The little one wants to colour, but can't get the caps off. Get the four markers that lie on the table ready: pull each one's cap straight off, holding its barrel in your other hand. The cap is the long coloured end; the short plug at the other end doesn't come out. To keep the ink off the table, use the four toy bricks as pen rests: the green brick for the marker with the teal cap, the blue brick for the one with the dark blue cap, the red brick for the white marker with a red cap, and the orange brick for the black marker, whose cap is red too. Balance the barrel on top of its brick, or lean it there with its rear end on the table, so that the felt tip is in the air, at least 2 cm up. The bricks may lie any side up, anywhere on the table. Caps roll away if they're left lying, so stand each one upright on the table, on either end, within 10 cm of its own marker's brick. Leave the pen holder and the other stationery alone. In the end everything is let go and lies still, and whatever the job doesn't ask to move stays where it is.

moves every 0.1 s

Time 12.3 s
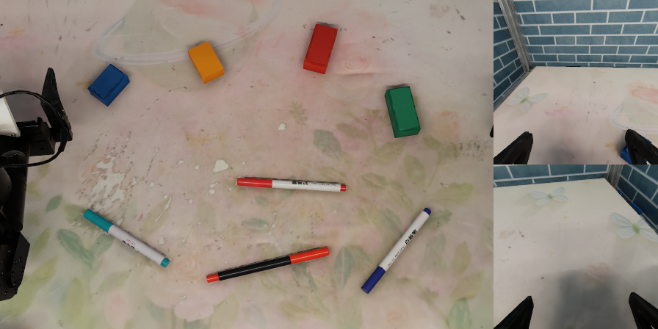C571 R591706341520548585598497479090 L422691343493517598600502507090

R496498498499499500460 L500500500500500500466
R491497497498498499460 L500500500500500500466
R473489491496493498462 L500500500500500500481
R456480486494489497482
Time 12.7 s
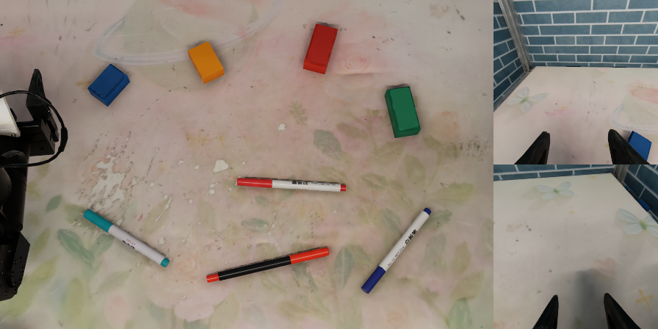C571 R585705340515551585599496484039 L422691343493517598600502507056

R441474479490486495491
R436476473486485493500
R434481470483485492500
R436487466481486491500
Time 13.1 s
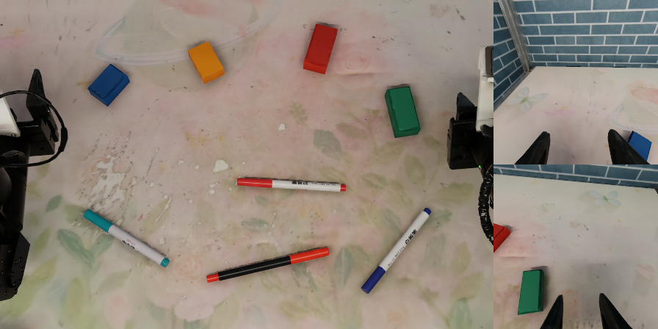C571 R560694334499557582599491508034 L422691343493517598600502507056

R438493464479487491500 L502499501499501500500
R439494463479488490500 L504498502
R439496464480488490500 L514493508495506499500
R439500465481488490500 L523486515493510498500
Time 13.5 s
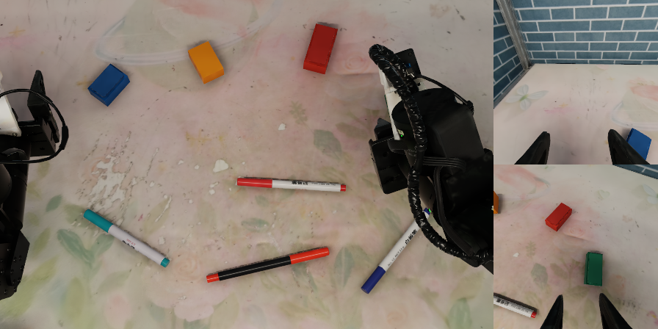C571 R538690326488569571595487529034 L422692343493520598600502507056

R440506465481488490500 L539478522488516496500
R439507466482487490500 L550482524482521495500
R437509467483487490500 L560490521474526494500
R436512467484486491500 L566498516468529494500
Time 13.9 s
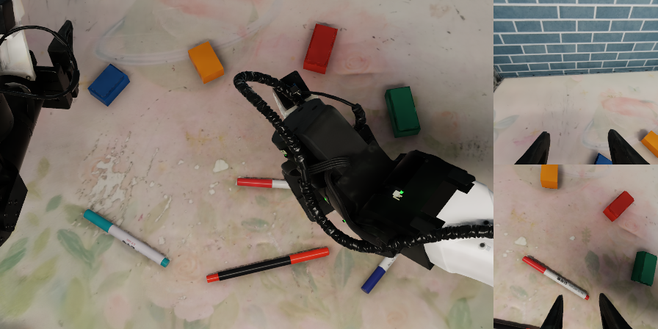C571 R511692315483583553585485551034 L437677354514527595599498486056

R435516467484485492500 L575504505464532494500
R434520466483485492500 L581509496460535494500
R433523467483484493500 L585519479458537494500
R433525466483484493500 L584523465457538494500
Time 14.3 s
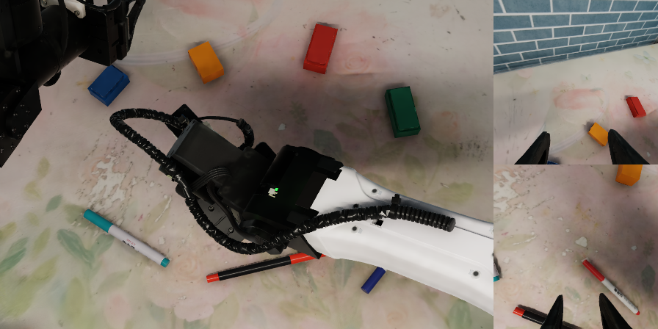C571 R490697308481590538574488566034 L459671359541547578591487460056

R435528465483483493500 L582526448458538494500
R436529465483482492500 L579524440460538494500
R444528467485483493500 L569522438465534494500
R453526469486484493500 L560517440469530495500
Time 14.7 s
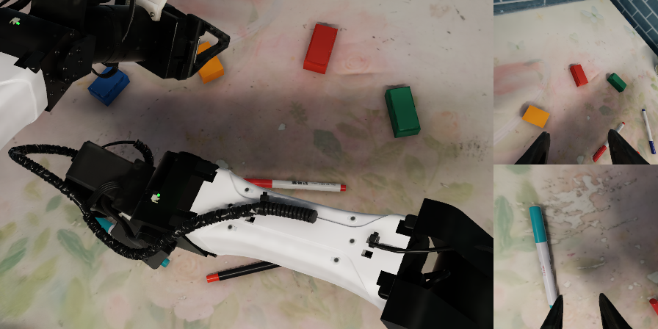C571 R466707300480596521562495579034 L484676347566565538571464439056

R474518475489488493500 L539512453477521496500
R487510482492492494500 L524506467484515497500
R500505487495495495500 L511502480491509498500
R503502491496497496500 L506499488495506498500
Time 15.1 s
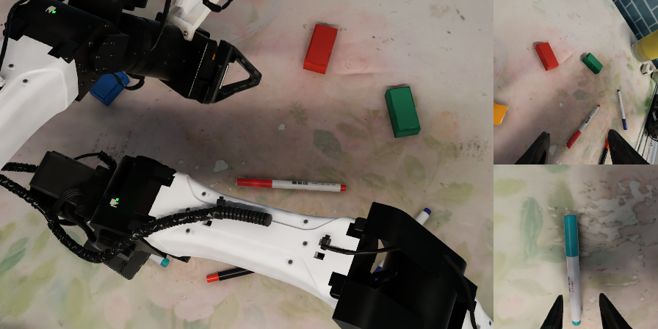C571 R458711296482597513555499584034 L493679337571569514559451436056

R503503493497498497500 L504499493497504498500
R502502493498498497500 L504499494497504499500
R501503494498498498500 L503499495498503499500
R501503495498498498500 L503499495498503499500
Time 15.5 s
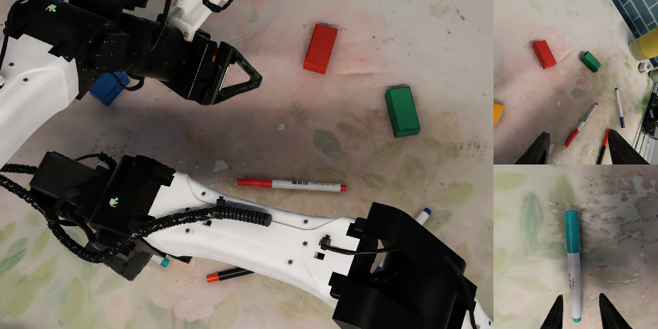C571 R458711296483598512554500584034 L494679336572568512559450436056

R501503495498498498500 L503499496499503499500
R501502496 L502499498
R501501497 L502499499
hold
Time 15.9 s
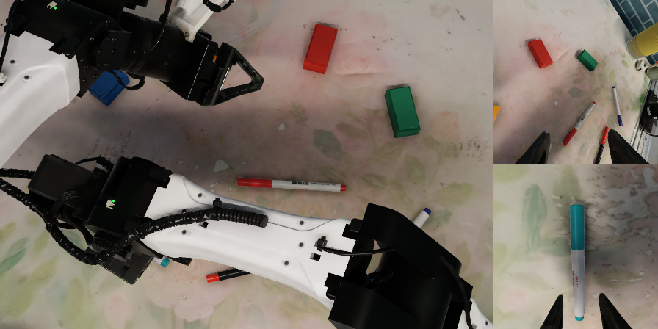C571 R459712294484598510553500585034 L494679335573568510557449435056

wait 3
R499505501
R499511501
R499515501
R500518501
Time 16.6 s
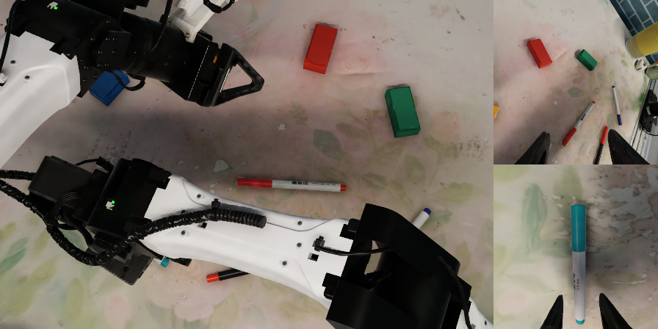C571 R458712294484598510553500585034 L494679335573568510556449435056

R501518501
R500516501
R499513501
R500512501
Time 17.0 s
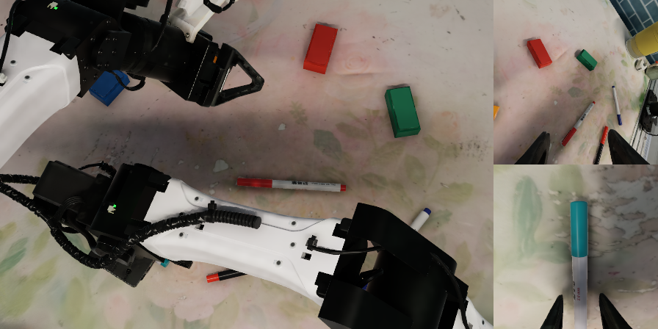C571 R459716294484598510553500585034 L494679335573568510556449435056

R501512501
R501513501
R501513501
R501514501
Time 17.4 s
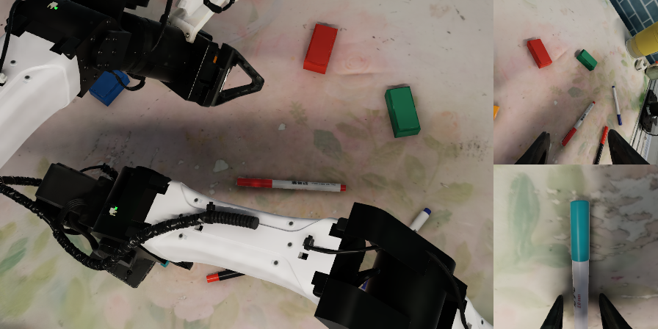C571 R458718294484598510553500585034 L494679335573568510556449435056

R501512500501501500466
R502511500501501500466
R503512499500501500486
R503512499500501499489
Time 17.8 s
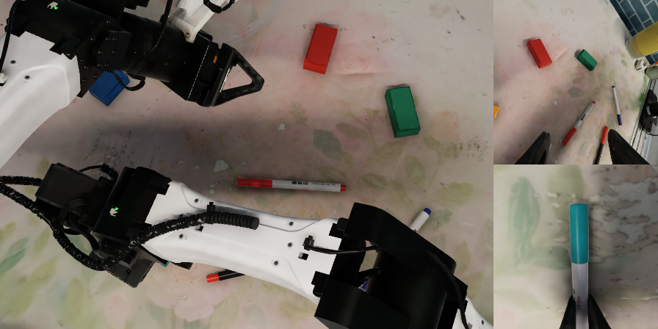C571 R458718295483598511553500585011 L494679335573568510556449435056

R503511499500501499489
R503511499500501499489
R504505499 L497497501
R504499498 L494493501
R505486498 L485482501
R506474497 L477472501
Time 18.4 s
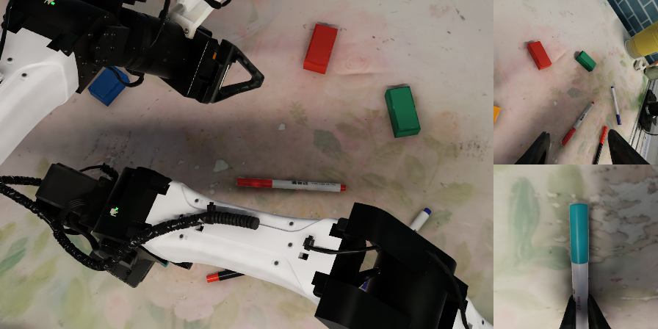C571 R458718295483598511553500585011 L494677335573568510556449435056

R511467499500500500490 L476473500
R513461501501500503490 L479478498
R526459509503498508490 L487489492497501500500
R538458517504496513490 L492494490497501500500
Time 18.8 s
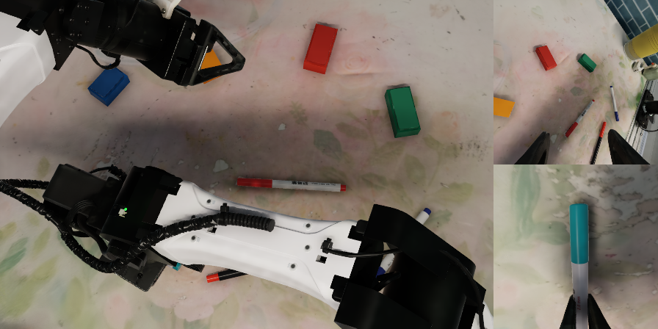C571 R465714292485599509551500586011 L489671337572568510557450435056

R550457527506494519490 L494495493
R551456539508493525490 L495494495
R551456543511490530490 L495494496
R547457543512486533490 L495493496
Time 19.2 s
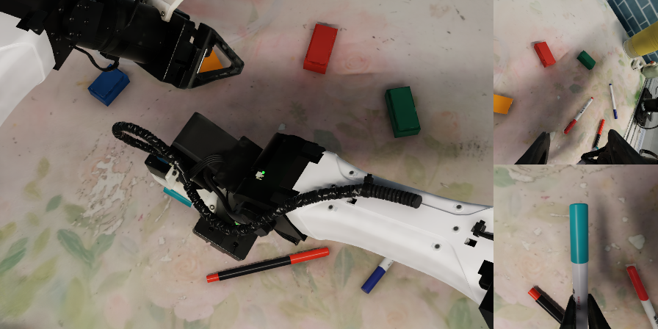C571 R486707300473596510549505587011 L489671336572569509557449436056

R543461546514483536490 L495493497
R540464548516480539490 L496493498
R531472552518477543490 L499494498
R522477554520474546490 L500497499
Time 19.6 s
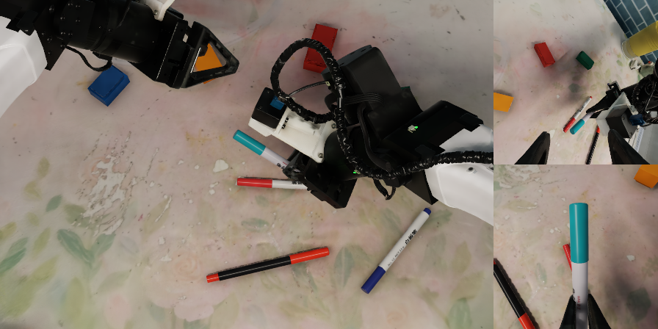C571 R507703315445582513540512591011 L488670336573568509557449436056

R505481549521474544490 L504505499
R494487542521474541490 L508512499
R487487524518479532490 L518524498
R486480513515483524490 L525535497
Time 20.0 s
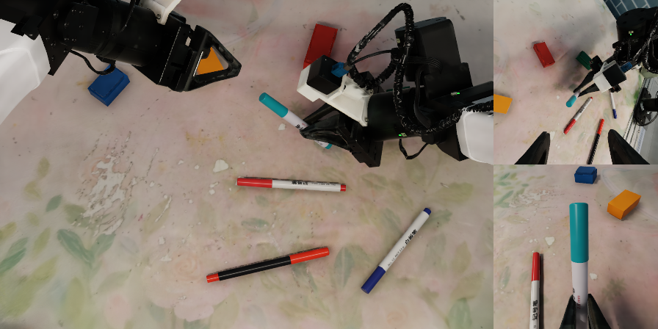C571 R511707330417555510520513597011 L489672335573568509556448435056

R488472508513489517490 L533542497
R492473506511493512490 L534544500
R495479505508496508490 L527539506501497501500
R497484504505497506490 L521536509501496501500
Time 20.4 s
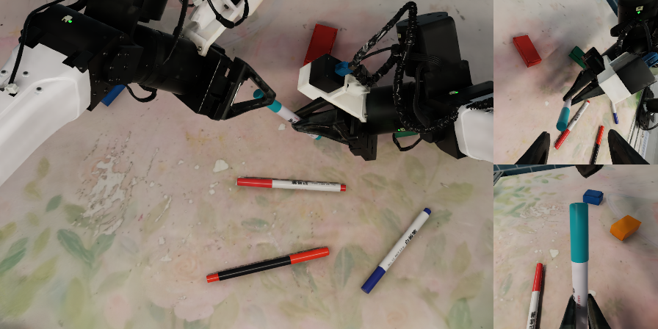C571 R509703331412547508513507599011 L498681332574567507553448434056

R498486504504498505490 L512528510500496502500
R499487503504498505490 L507521508500496502500
R499488504503499504490 L505518506499497502500
R500490503503499502490 L504518504499497503500
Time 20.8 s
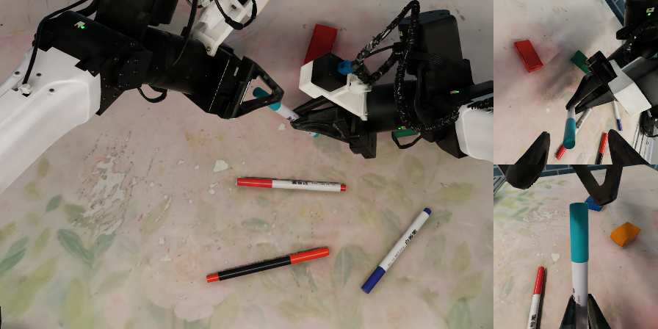C571 R508702331411544507511506599011 L500683333575566509554448433056

R500493503 L503519502498498503500
R500495501 L503519501498498503500
R500498500 L502518501497498503500
R501499499 L501512501498498502500
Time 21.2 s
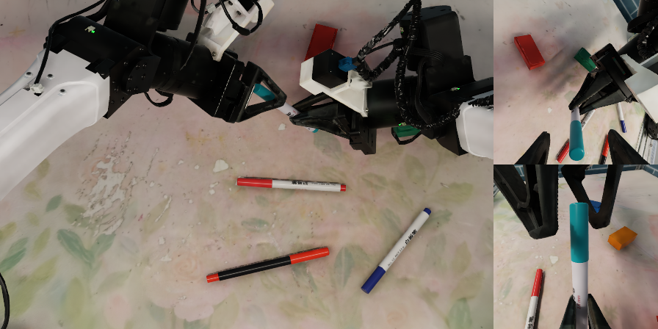C571 R508700332410543507510504599011 L501687333573568509556448435056

L500504501
hold
hold
hold
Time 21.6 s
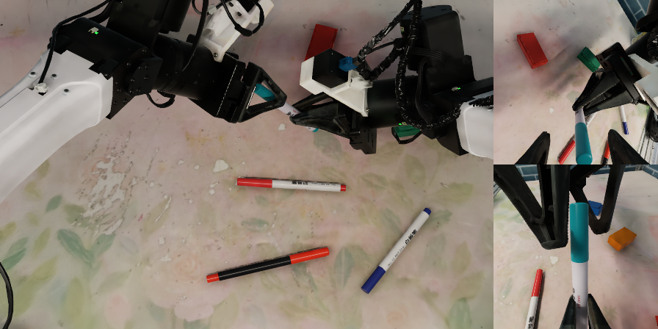C571 R508700332410543508510503599011 L501688334573568510557448436056

hold
hold
hold
hold
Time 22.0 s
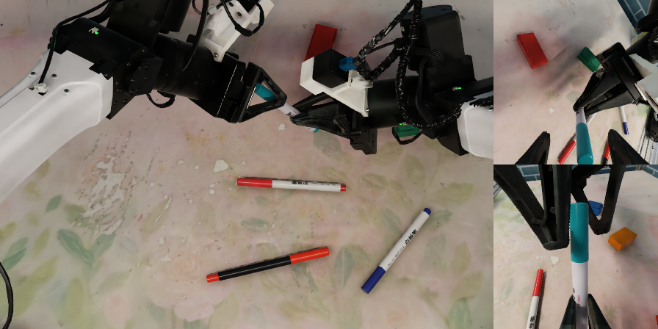C571 R508700332410543507510504599011 L501688334573568510557448436056

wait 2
L501498497
L502496494
L502496495500500500460
L501494498501500500460
L500492501502500500462
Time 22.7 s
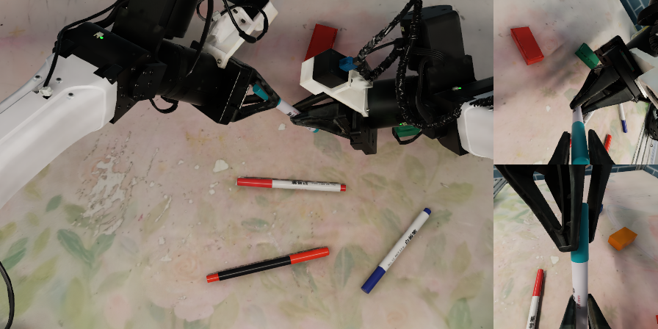C571 R508700331410543507510504599011 L502689332572569508557448436017

L499492501502499499482
L499492501502500499487
L499492501502500499487
L499492501501500499487
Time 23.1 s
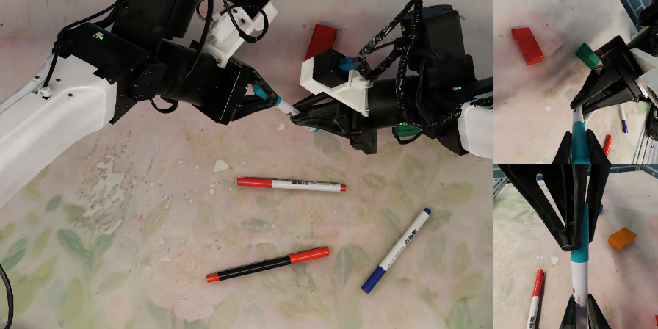C571 R508700332410543507510503599011 L502689332572569509557448436013

R504510499497502497490 L499488505503499498490
R508519499494504494490 L499483508505499497490
R512529497490506491490 L500477512507499496490
R516539497487509488490 L501470515510498494490
R516538496487508488490 L501470515510499494490
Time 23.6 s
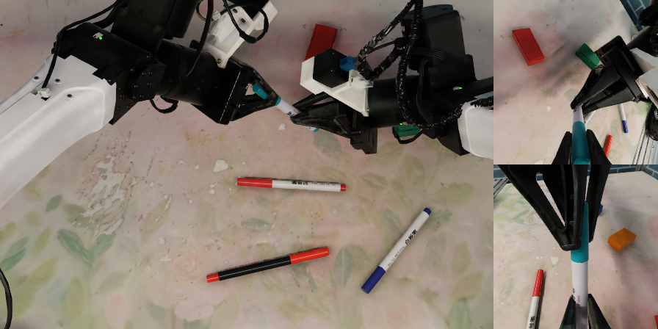C571 R508699332410543508510503599011 L501688332572569509557449436013

R516538496487508488490 L501471515509499494490
R515538496488508488490 L501471514509499494490
R515537496488508488490 L501471514509499494490
R518535497487509487490 L498467515509499494490
R521533498486511485490 L495462515509499494490
R533522501483518477490 L489455516509499494490
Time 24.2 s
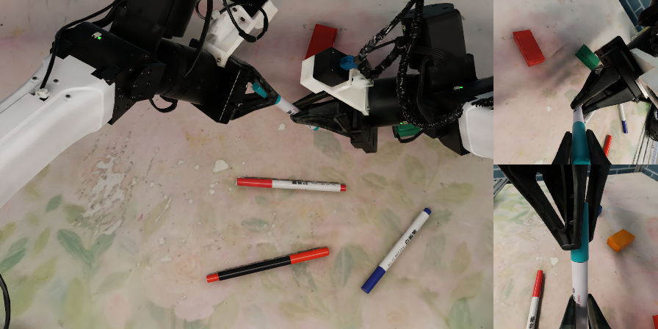C571 R508698332410543508510502599011 L501687332572568510557449435013

R545513504479525469490 L484449516509499495490
R560511507475533460490 L483458514508499498490
R574518508469540454490 L482475510507499504490
R587539509463548448490 L485509502505500518490
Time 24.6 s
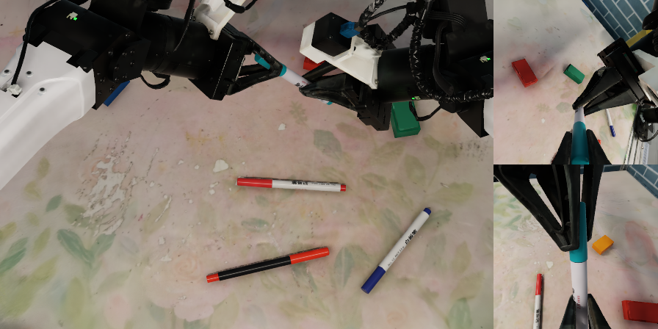C571 R511683334418554516519500598012 L503673335579560512550450429013

R600556510460554443490 L486539496504501532490
R610573511460560439490 L487565491503501546490
R619583514462563436487 L484585487501501556490
R615587516467560440486 L476594485499499559490
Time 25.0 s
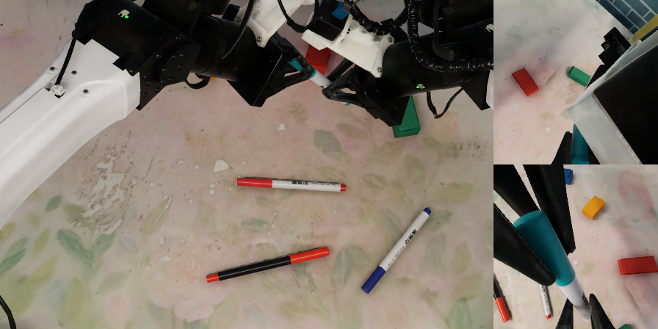C571 R520689335439578517538510592016 L512676335568571518554468422013

R608583517473556445485 L465594481498498560490
R594569515480549455484 L453585480496498555490
R563539515493533472489 L455579475490499546490
R526516508499515486489 L469553487493500529490
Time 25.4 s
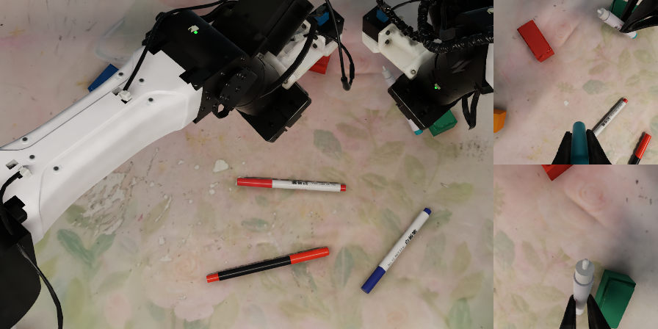C571 R545708338481597515575504566011 L507692331535591520563492423013

R507511502499506493489 L481531494496500517490
R502510501498503496490 L488522497497500511490
R500510500498502497490 L491521497496501509490
R498510500498502498490 L493520497496501508490
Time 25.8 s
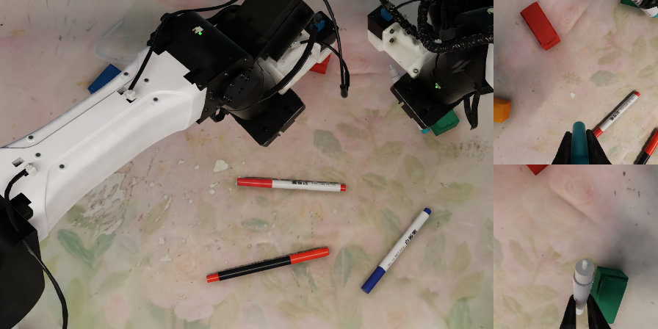C571 R547708339487598516578500563011 L503695331527594520564498424013

R498510500498501498490 L493520496496501508490
R498508500 L494520496496501507490
R499505501 L495516496497501505490
L498508497498501503490
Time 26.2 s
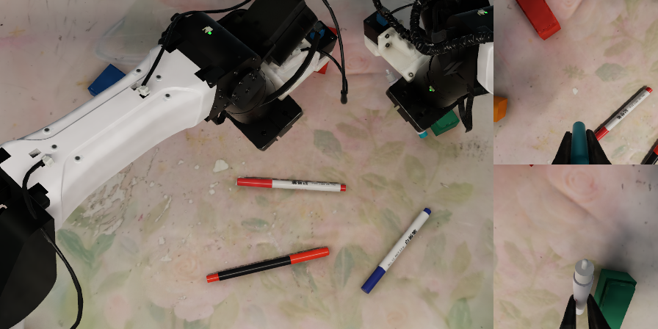C571 R547711338489598514578500562011 L501699330522596517564499423013

R499499502 L500502498
hold
hold
L502500500
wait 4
